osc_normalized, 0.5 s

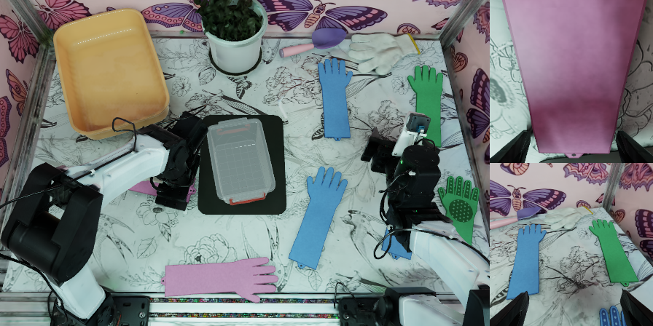R 365 -334 134, 90 -21 -38, -21 -98 4, 91. L 282 150 13, 0 0 -100, 98 -22 0, 86. Camera 5 5 864, 38 0 -93, 0 -100 1

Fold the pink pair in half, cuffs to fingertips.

[0.000, 0.000, 0.000, 0.000, 0.000, 0.000, -1.00, -0.001, -0.006, 0.032, -0.013, -0.006, -0.004, -0.11]
